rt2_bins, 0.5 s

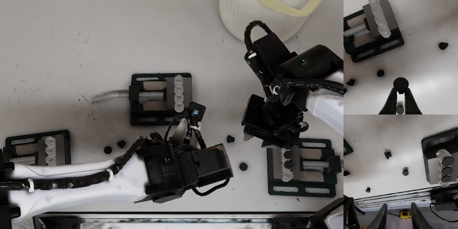R 176 -159 134, -16 17 -97, -37 -92 -10, 32. L 162 -9 96, 49 -10 -87, -35 -93 -8, 10. Camera -34 3 878, 33 1 -94, 0 -100 -1

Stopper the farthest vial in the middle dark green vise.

0 151 180 135 157 151 115 164 143 144 147 136 77 83 255
